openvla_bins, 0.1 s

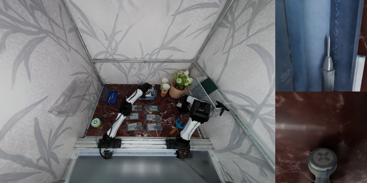R 480 255 925, 2 79 61, 100 -6 5, 14. L 76 61 1037, 12 31 94, 1 95 -32, 24. Camera 895, 0 -63 -77

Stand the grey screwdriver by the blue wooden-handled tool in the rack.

126 118 122 132 128 129 21 127 122 119 131 129 127 78
